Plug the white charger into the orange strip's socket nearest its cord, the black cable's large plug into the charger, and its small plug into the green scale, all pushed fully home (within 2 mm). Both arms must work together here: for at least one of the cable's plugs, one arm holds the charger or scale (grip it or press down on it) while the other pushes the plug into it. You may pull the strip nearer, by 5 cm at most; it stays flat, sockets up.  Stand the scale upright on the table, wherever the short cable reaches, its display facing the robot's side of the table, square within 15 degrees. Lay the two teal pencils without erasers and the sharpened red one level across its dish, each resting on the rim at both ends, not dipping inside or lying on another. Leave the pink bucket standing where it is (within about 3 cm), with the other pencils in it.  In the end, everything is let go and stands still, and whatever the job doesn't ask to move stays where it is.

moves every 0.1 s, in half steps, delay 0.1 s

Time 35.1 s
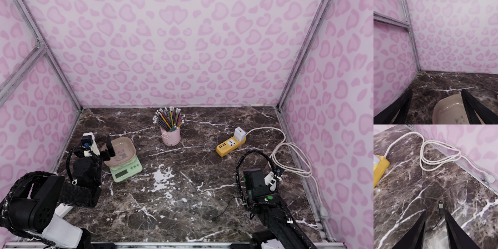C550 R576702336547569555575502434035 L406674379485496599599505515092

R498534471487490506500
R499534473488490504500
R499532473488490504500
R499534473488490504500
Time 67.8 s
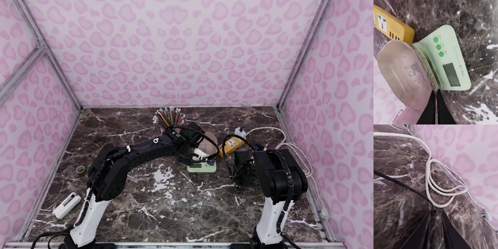C550 R587716368576545547565455439021 L508709374523593530462537415005

R498504501
hold
hold
hold
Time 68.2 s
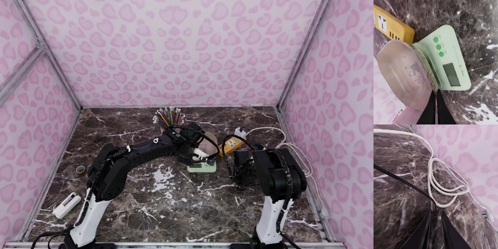C550 R586717368575546548566455440021 L508709374523593530462537415005

R504502502
R509502505
R507502505
R504500505
R499498506
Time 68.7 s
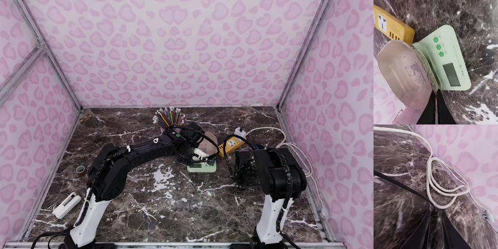C550 R587718368575546547565455440021 L508709374523593530462537415005

R498498504
R498498504
hold
hold
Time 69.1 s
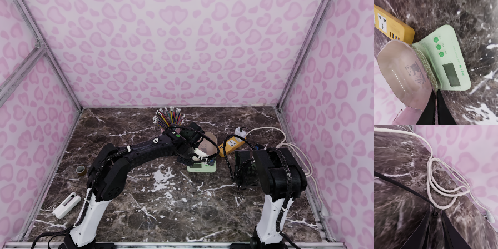C550 R587718369575546547566455440021 L508709374523593530462537415005

hold
hold
hold
R500500500500500500479
R500500500500500500479
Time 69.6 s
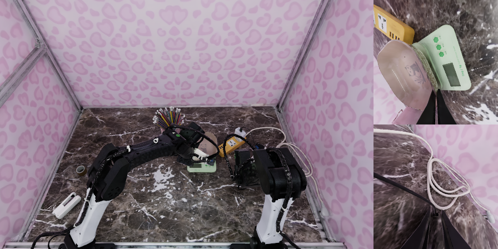C550 R587717369575546547566455439015 L508709374523593530462537415005

R500500500500500500492
R500500500500500500492
R500500500500500500492
R493474501502500516492
R483448501506498533492
R473438501506500549492
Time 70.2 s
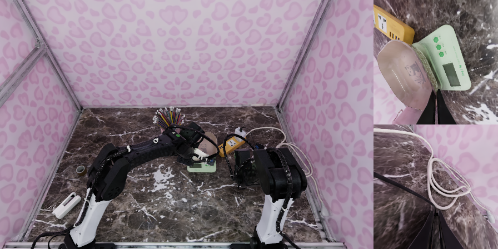C550 R586716370572549548568458440009 L508709374523593530462537415004

R469442499506502556492
R461476493498504558492
R455508479489504560492
R450520476484508561492
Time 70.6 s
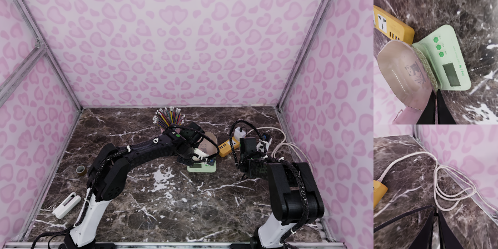C550 R582706373558563551576481437009 L508709374523593530462537415004

R445512479487512561492
R444506484487516561492
R441510483486518560492
R441512480485522558492
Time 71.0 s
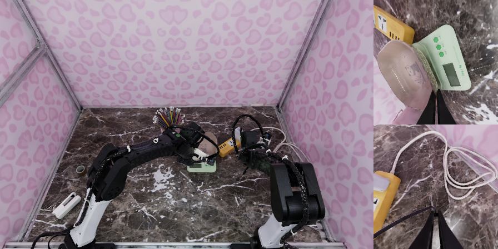C550 R575706374540579546575500434009 L508709374523593530462537415004

R440514479482524558492
R440516476479526557492
R441512478479526557492
R443512476478528556492
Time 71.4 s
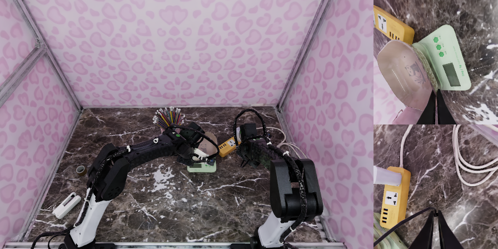C550 R568707375525588540568514428009 L508709374523593530462537415004

R446512477477530554492
R446514477474530554492
R446516477473530552492
R446516477471532551492
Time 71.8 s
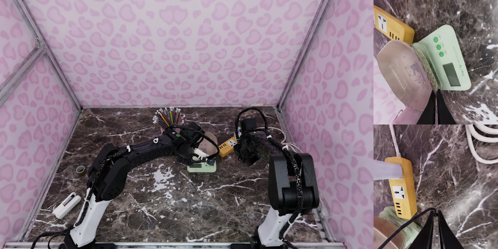C550 R561708375506595531554523419009 L508709374523593530462537415004

R446518477470532549492
R447518478467534549492
R449518477467534549492
R450518479466534547492
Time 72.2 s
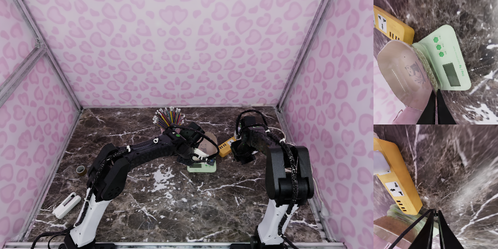C550 R554711376488597521536524410009 L508709374523593529462537415004

R449518477465534546492
R449514481465532543492
R455512482467530539492
R464508483470526534492
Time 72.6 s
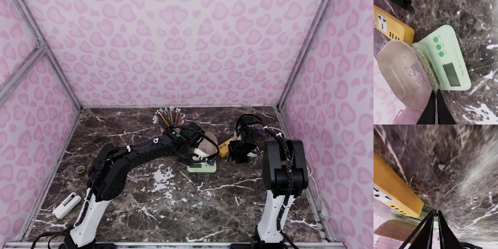C550 R548715376471595512518518403009 L508709374523593529462537415004

R474504480476520524492
R479502481478516520492
R481502482476514519492
R479504483476516519492
